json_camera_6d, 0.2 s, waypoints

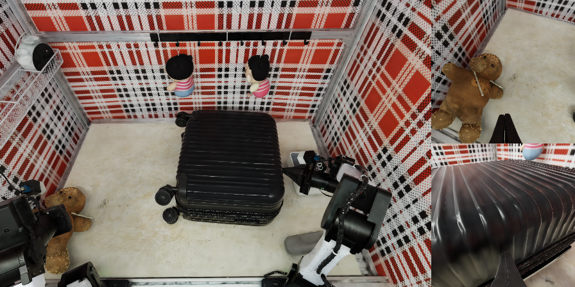R 243 96 844, -85 -22 48, 49 -66 57, 0. L -430 189 662, -27 -10 96, 93 -30 23, 0. Camera 885, -1 -64 -77
{"right": {"position": [0.243, 0.096, 0.844], "rotation": [-0.198, -0.717, -0.668, 0.490, -0.663, 0.566], "gripper": 0.000}, "left": {"position": [-0.430, 0.189, 0.662], "rotation": [-0.261, -0.949, -0.176, 0.927, -0.298, 0.229], "gripper": 0.000}}

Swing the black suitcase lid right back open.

{"right": {"position": [0.251, 0.103, 0.839], "rotation": [-0.132, -0.763, -0.632, 0.517, -0.597, 0.613], "gripper": 0.000}, "left": {"position": [-0.435, 0.191, 0.659], "rotation": [-0.268, -0.934, -0.235, 0.911, -0.325, 0.255], "gripper": 0.000}}
